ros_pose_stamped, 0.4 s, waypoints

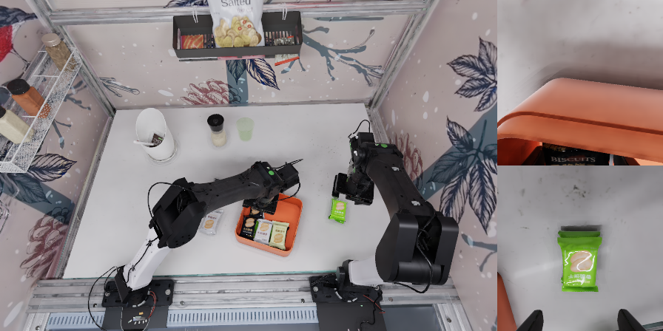R 242 -330 105, -1 0 -100, -31 -95 0, 60. L 260 -56 29, 16 11 -98, -26 -95 -15, 55. Camera -91 -34 866, 52 1 -85, -2 -100 -2
right_pose: {position: {x: 0.2421, y: -0.3298, z: 0.1054}, orientation: {x: 0.988, y: -0.158, z: -0.003, w: 0.000}}
right_gripper: {position: 0.0597}
left_pose: {position: {x: 0.2597, y: -0.0559, z: 0.0286}, orientation: {x: -0.986, y: 0.135, z: -0.071, w: 0.066}}
left_gripper: {position: 0.0546}

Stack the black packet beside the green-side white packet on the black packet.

right_pose: {position: {x: 0.2422, y: -0.3298, z: 0.1054}, orientation: {x: 0.987, y: -0.158, z: -0.003, w: 0.000}}
right_gripper: {position: 0.0600}
left_pose: {position: {x: 0.2569, y: -0.0570, z: 0.0343}, orientation: {x: -0.989, y: 0.127, z: -0.066, w: 0.038}}
left_gripper: {position: 0.0551}
